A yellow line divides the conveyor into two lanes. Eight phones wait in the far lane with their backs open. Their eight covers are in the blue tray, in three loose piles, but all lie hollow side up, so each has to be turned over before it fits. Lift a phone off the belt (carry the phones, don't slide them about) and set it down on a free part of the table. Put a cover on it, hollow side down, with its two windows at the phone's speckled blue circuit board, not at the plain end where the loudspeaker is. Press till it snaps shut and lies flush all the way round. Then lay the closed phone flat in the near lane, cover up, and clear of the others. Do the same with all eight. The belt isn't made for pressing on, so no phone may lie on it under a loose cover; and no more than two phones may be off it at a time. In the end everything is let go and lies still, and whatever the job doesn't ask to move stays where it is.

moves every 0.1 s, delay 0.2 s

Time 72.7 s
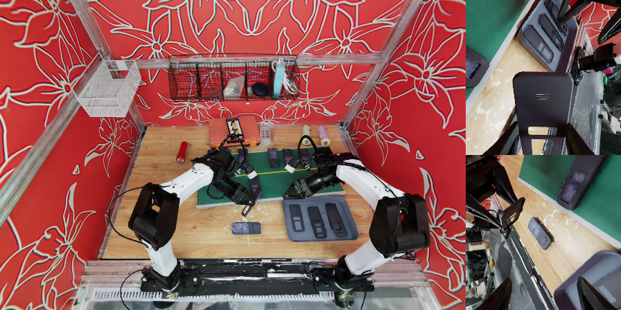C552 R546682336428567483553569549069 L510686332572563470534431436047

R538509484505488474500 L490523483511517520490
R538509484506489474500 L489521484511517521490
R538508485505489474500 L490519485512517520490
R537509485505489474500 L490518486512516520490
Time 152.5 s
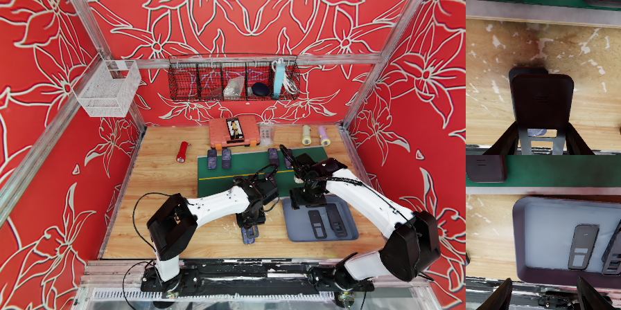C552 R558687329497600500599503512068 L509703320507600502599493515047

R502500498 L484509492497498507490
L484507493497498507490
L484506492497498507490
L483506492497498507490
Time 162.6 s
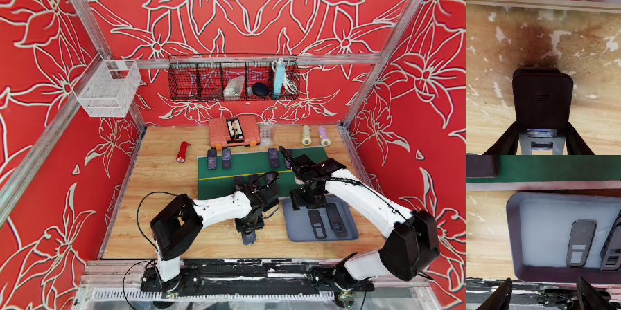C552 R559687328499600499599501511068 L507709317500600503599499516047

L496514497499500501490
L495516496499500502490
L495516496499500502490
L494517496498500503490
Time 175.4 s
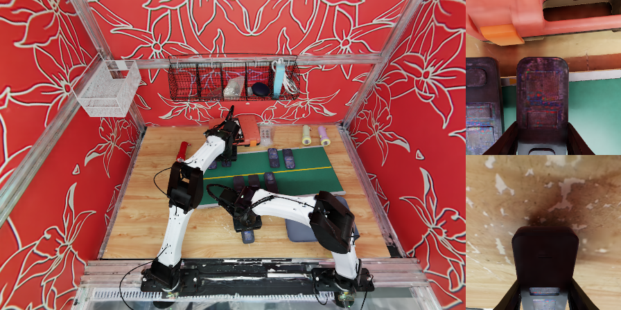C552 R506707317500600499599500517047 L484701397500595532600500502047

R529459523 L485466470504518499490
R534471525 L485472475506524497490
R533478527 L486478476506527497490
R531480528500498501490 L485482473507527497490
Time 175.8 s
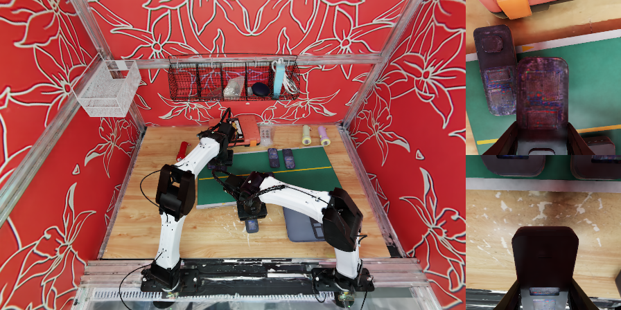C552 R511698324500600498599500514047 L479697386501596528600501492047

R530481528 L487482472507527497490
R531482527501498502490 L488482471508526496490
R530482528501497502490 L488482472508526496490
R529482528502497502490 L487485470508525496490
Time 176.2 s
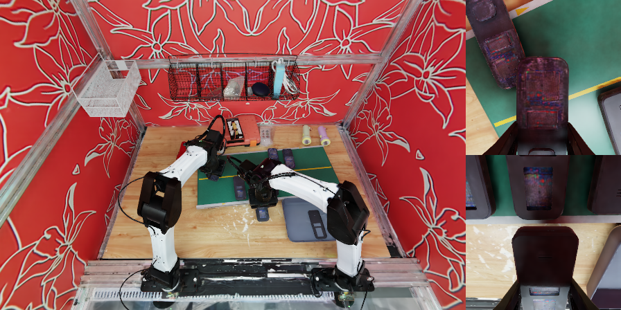C552 R523697336501600497599499512047 L471697373509597524594499466047

R529482529501497502490 L486486469507525496490
R528482530502497502490 L486487468507525496490
R528483532502497502490 L487488468507526496490
R528488531501497501490 L487489467506526496490
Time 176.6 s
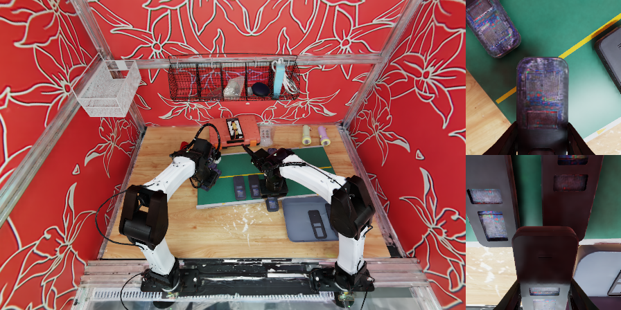C552 R533696345501600497599500511047 L465696362516596522586498449047

R528491530499497500490 L487491466506526496490
R526496528499497500490 L487492464505526496490
R524498525499497500490 L487493460504527497490
R520500519499497500490 L487494458503527497490
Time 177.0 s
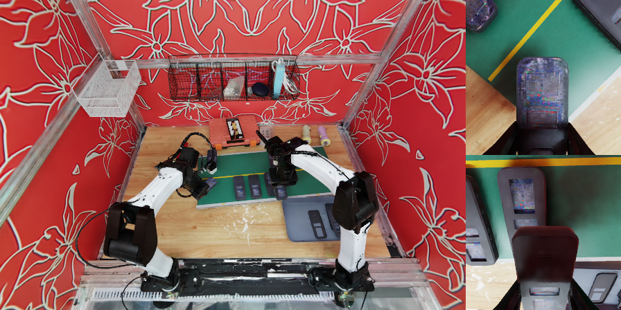C552 R544694358499600498599501510047 L458696350523595520571498430047

R515501517499497500490 L487495457502528497490
R510503514 L487498457502530497490
R507505512 L488500457501531497490
R504505509 L490502459501531497490
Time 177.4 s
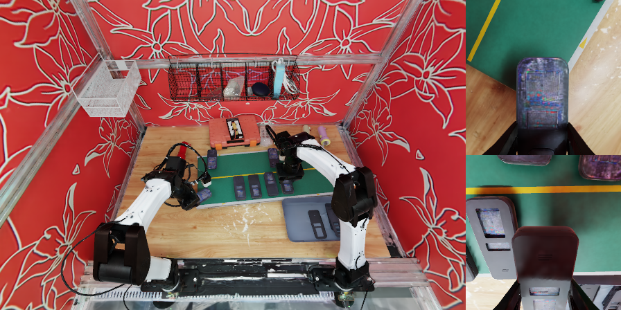C552 R550697363500600497599501511047 L452696339527595515553499415047

R502505508 L492503460501530496490
R500505506 L494506462501525496490
R501506504 L494509463501521496490
R501508503 L497511469501517496490
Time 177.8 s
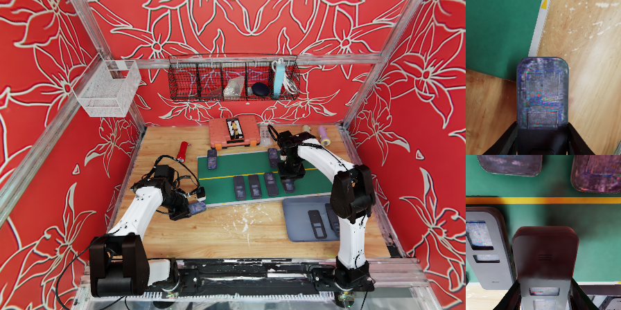C552 R551699365499600498599501512047 L446699329530595508530499405047

R502509503 L498512475501515496490
R502509503 L501511482501513496490
R502508503 L503511487501512496490
R501505502 L504509492502510496490
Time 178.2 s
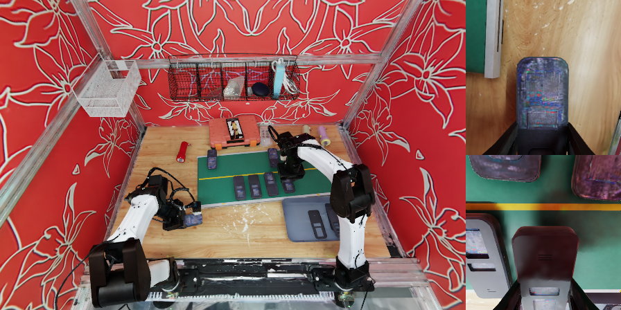C552 R552702366499600497599501513047 L444704321531595502517497402047

R500502501 L504509494502509496490
L503508494501507496490
L504508494501506496490
L504507494501505496490
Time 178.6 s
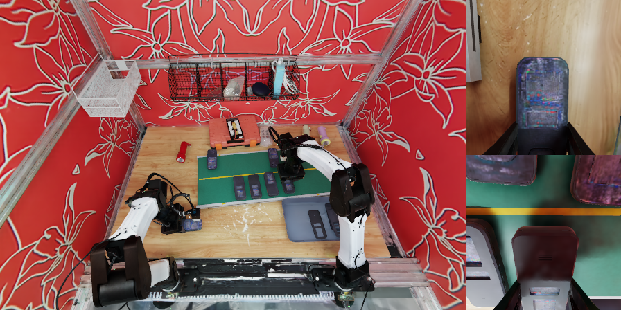C552 R552703367499600498599501513047 L443707319531595501508498400047

L504507494500505496490
L504507494500505496490
L504507494500505496490
L504505494500503496490
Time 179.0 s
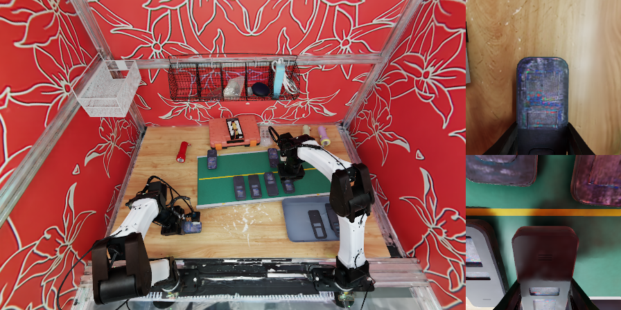C552 R552703367499600498599501513047 L443710319531595500504498400047

L504502495500502496490
L505500496500501496490
L506499495499501496490
R499498501 L506499495499500496490
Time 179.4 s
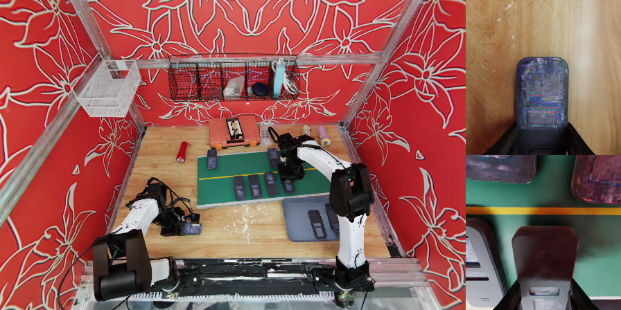C552 R553704366500600497599501513047 L442711318531595500501499400047

R499498502 L506499494499500496490
R499499502 L505499495499500497490
R499499502 L504498496
L503498498
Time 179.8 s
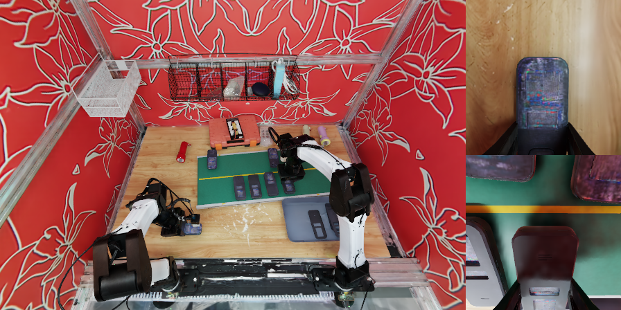C552 R553703366500600497599501513047 L443712318533594499501499400047

L502498498
L501498498
L500499498
hold
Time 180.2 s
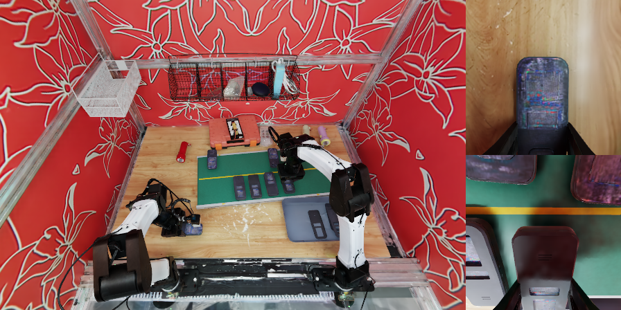C552 R552703366500600497599501513047 L444711317534594499501499400047

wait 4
R500502501 L500502500
R500503501 L500503500
R500505501 L500505501
R499506501 L499505502
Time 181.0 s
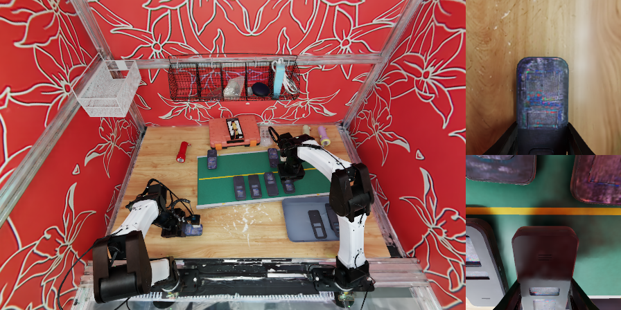C552 R553703367500600497599501513047 L444711317535594498501498400047

R499507500 L499506504
R500508499 L499507504
R500508498 L499508505
R501507497 L499508505
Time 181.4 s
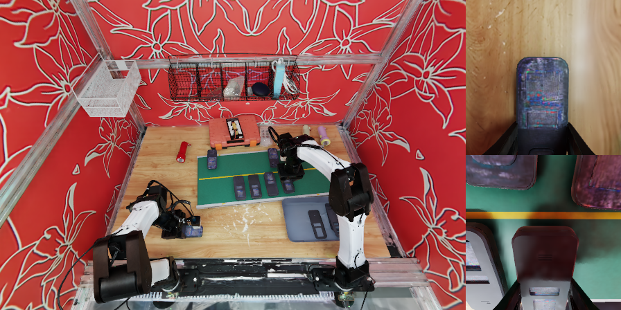C552 R552704367499600498599501513047 L444712316535594498501498400047

R501507496498500500515 L499506505
R501507495498500500515 L499504505
R501506495498500500514 L499503505
R501506495 L499503504
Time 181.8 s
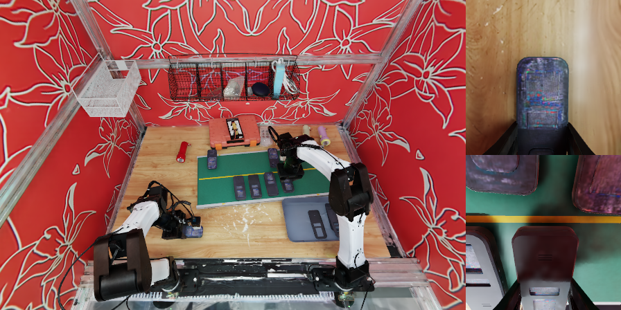C552 R552704368499600499599501513060 L444713316535594498501498400047

R501505495 L499503504
R501504497 L499503503
R500502498 L499502502500500500522
L499502502500500500522
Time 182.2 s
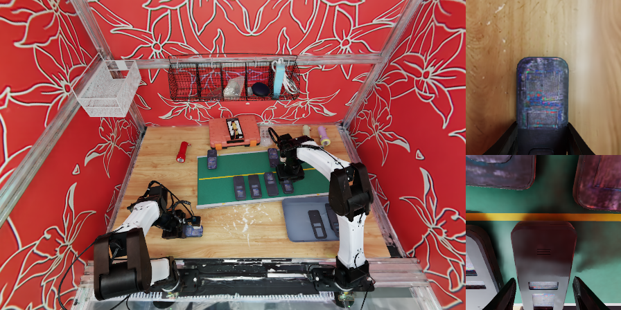C552 R553706367499600497599501513061 L444714317535594499501498400047

L499502502500500500520
hold
hold
hold
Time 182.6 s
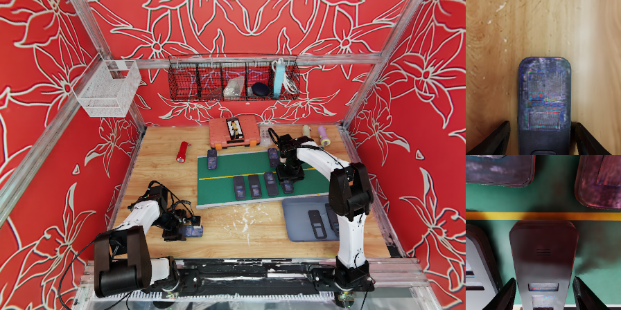C552 R552706367499600497599501513061 L444714317535594499501499400067

R500491500
R500483500
R503472495 L499494499498499499500
R505462491 L499489499497498498500
R511465478 L498481499495497497500
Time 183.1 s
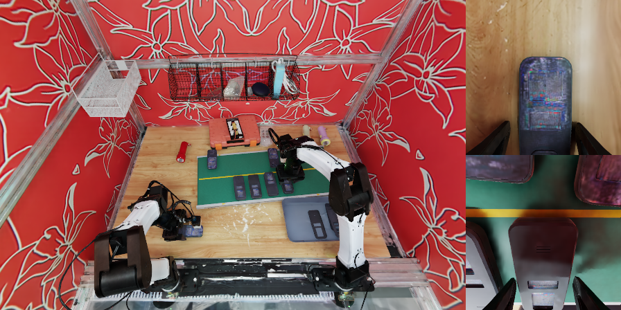C552 R553705366499600496599501513061 L444714317535594499501499400067

R516466470503501500500 L497473500494496496500
R520473463504502501500 L498473498493496495500
R521482462503502500500 L500476495493497495500
R520489465504502500500 L502484492493498495500
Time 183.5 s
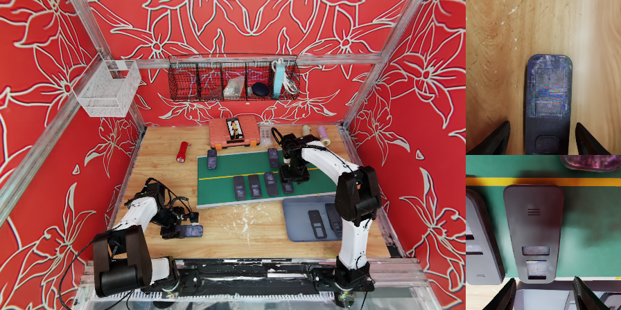C552 R557698357500600494599501512061 L442709319536593498505496400067

R519492468504502501500 L503489492495499496500
R518491469505502501500 L503493495497500497500
R519490470506502501500 L503494497
R518491470506501501500 L502494499
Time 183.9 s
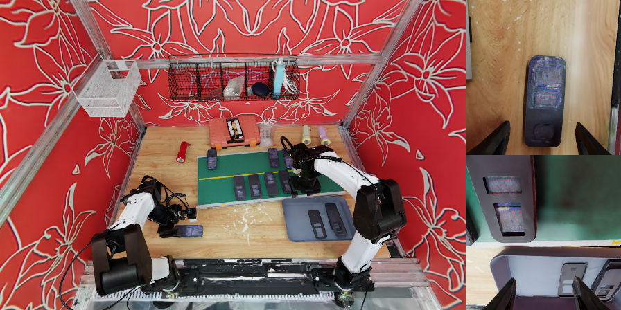C552 R564698344500600493600501510061 L442706317538592494506491401067

R519492469505501501500 L502494499
R519494470505501500500 L501495500
R518495469504501500500 L501497500
R516497472504501500500
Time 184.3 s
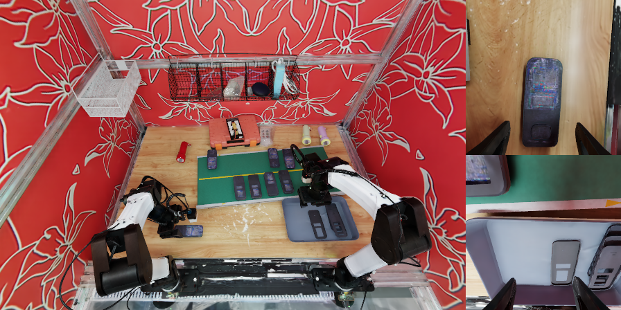C552 R570697332499600495600501508061 L442705317540592493506490401067

R515498475504501500500
R513500480504501500500
R511502484503500500500
R508503489503500500500
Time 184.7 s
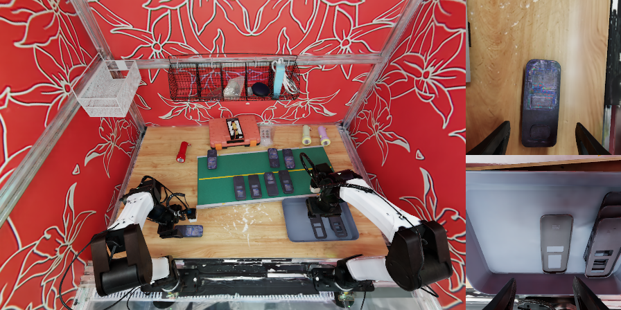C552 R575698322499600496600502506061 L443705317540591493505489401067

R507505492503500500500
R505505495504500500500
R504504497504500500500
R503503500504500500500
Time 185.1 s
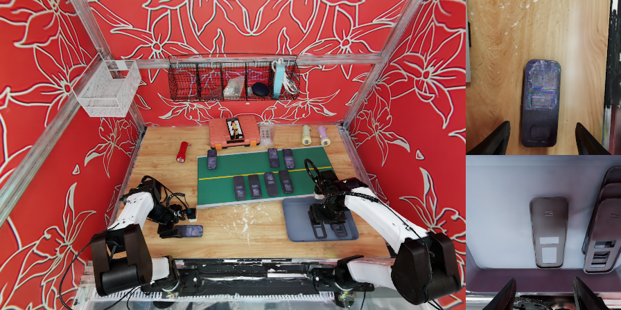C552 R578701318499600495600502505061 L443705317540591493505490401067

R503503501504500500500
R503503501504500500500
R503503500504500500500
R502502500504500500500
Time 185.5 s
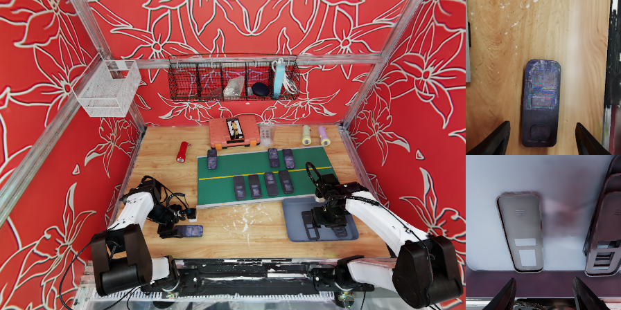C552 R578703316499600495600502505061 L443705317540591493505490401067

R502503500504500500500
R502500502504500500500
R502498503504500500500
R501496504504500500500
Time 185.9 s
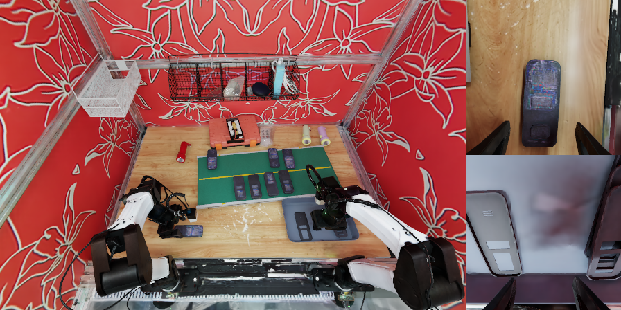C552 R579705315498600495600502505061 L443705317540591493505490401067

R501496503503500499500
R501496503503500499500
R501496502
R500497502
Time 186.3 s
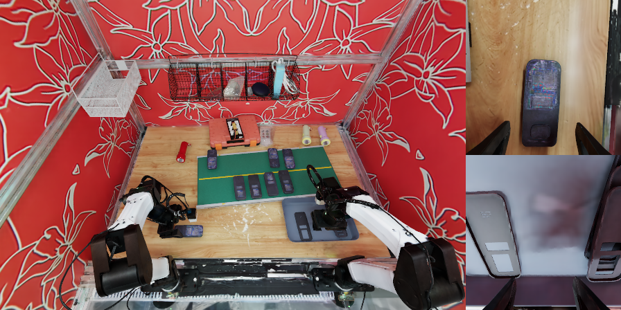C552 R579705316498600496600502505061 L443705317540591493505490401067

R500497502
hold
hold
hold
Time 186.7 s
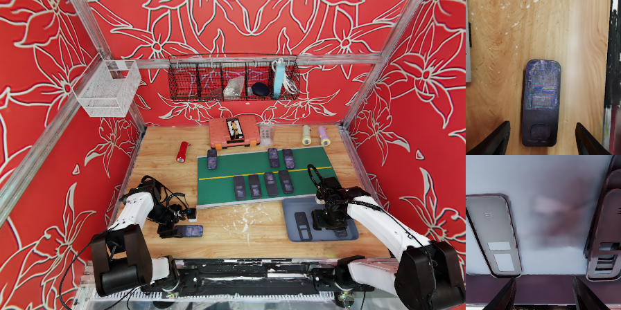C552 R579704316498600498600502505061 L443705317540591493505490401067

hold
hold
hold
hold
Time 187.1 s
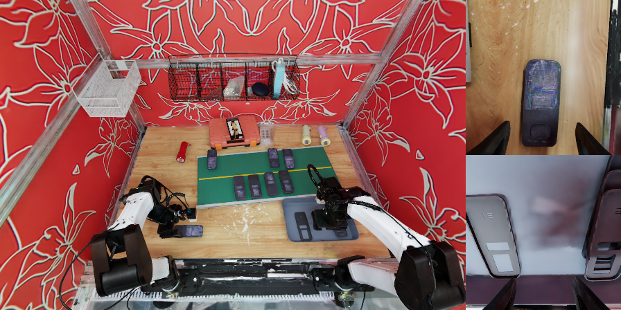C552 R579704316499600499600501505061 L443705317540591493505490401067

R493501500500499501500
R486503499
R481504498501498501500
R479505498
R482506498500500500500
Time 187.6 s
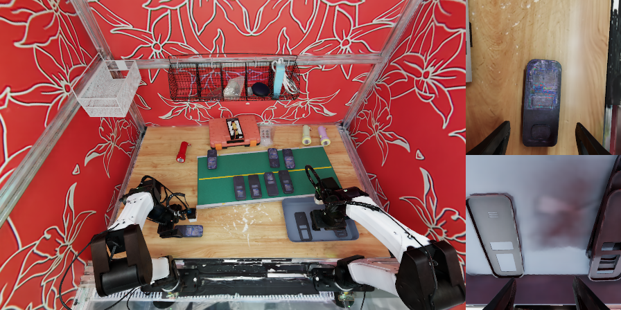C552 R576704316499600499600501507061 L443705317540591493505490401067

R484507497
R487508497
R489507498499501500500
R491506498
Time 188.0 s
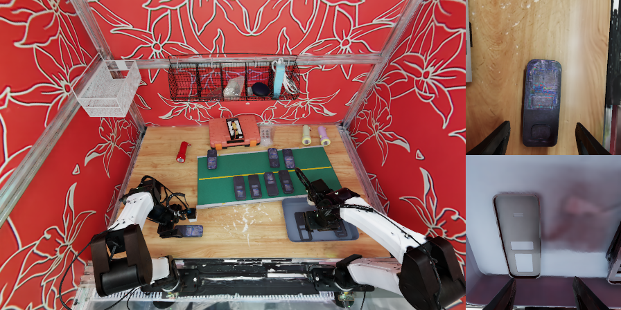C552 R570705315498600500600502509061 L443705317540591493505490401067

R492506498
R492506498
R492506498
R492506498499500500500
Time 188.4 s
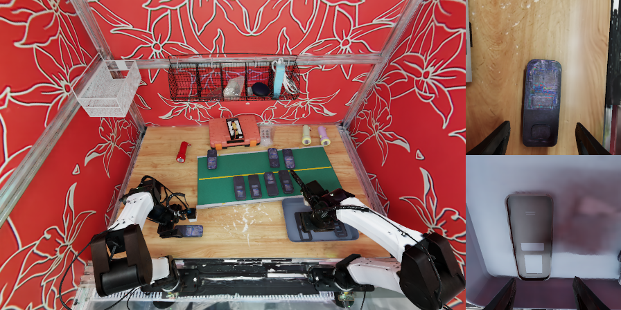C552 R568706315498600501600502509061 L443705317540591493505490401067

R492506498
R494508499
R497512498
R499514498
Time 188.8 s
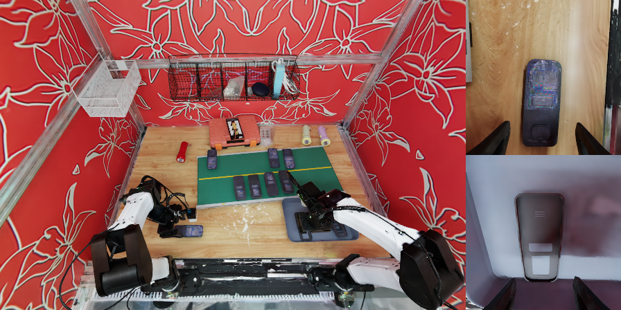C552 R565706315498600501600502509061 L443705317540591493505490401067

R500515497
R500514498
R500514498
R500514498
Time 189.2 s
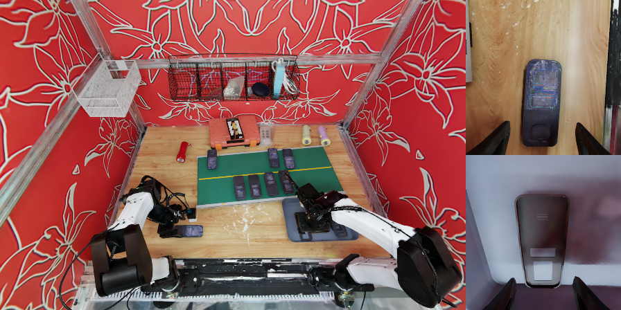C552 R565709315498600501600502509061 L443705317540591493505490401067

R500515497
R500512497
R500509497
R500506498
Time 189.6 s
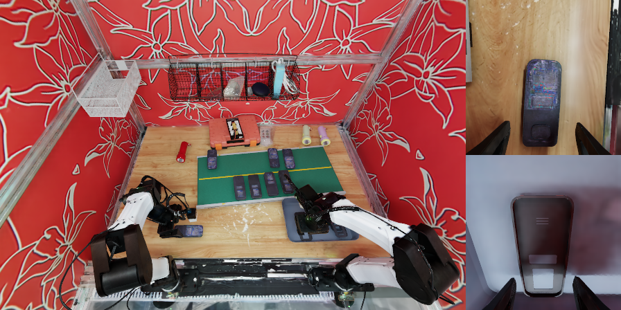C552 R565712315498600501600502509061 L443705317540591493505490401067

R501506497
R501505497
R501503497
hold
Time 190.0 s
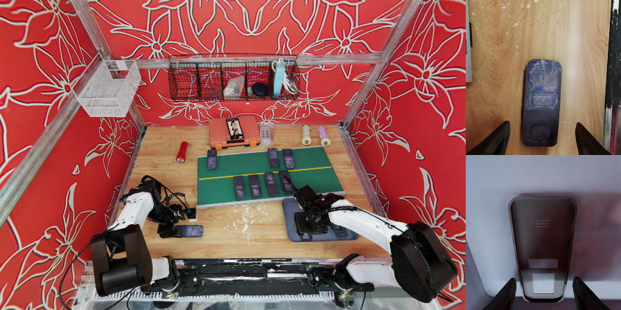C552 R565713314498600500600502509061 L443705317540591493505490401067

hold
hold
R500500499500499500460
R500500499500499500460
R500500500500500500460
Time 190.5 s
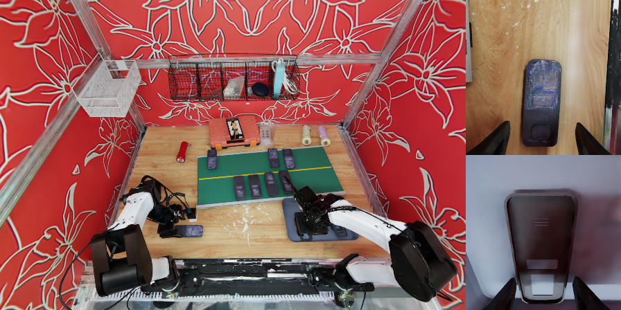C552 R565714314498600500600502509046 L443705317540591493505490401067

R500500500500500500460
R500500500500500500460
hold
hold
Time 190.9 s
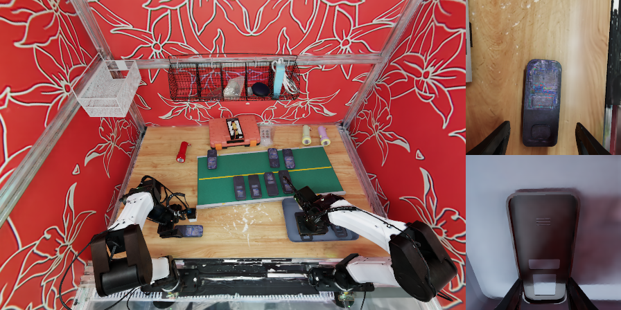C552 R565714314498600500600502509046 L443705317540591493505490401067

R500491500
R500483500
R500476500499500504490 L508497503495497497509
R498471501500500508490 L516494506491494494509
R497469502500500516490 L525490510485490490505
R497469501499500522490 L534488509480487486500
R491466503499499526490 L539487507477485484500
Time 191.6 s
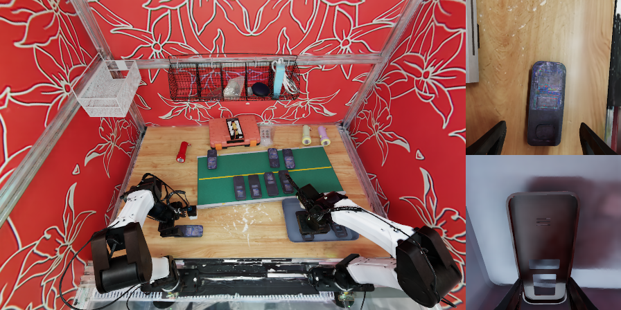C552 R565709314495600500600505509046 L444704319541591492508488401075

R484463504499498529490 L541485506476483484500
R475465508500497530490 L541484505475483483500
R472468509500497531490 L541483506475482483500
R468472511501497531490 L541483506474482483500
